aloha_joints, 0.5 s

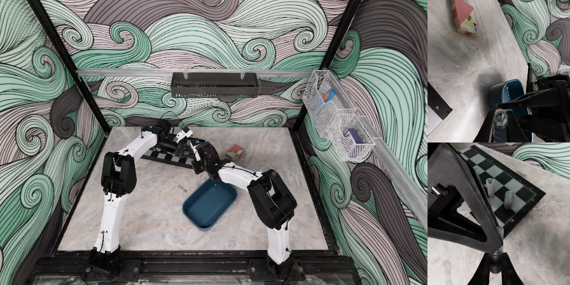R joints 37 111 74 -3 4 4, 429 6 126, 65 41 -64, 52 -85 -2, 14. L joints -14 141 121 -58 66 13, 450 27 138, -14 -90 -41, -51 -29 81, 14. Camera -131 -64 909, 65 -1 -76, 0 -100 1
[-0.253, 2.456, 2.113, -1.009, 1.144, 0.229, 0.15, 0.647, 1.936, 1.289, -0.058, 0.063, 0.076, 0.15]

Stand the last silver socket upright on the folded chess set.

[-0.251, 2.449, 2.103, -0.994, 1.141, 0.222, 0.00, 0.651, 1.936, 1.286, -0.072, 0.061, 0.073, 0.72]
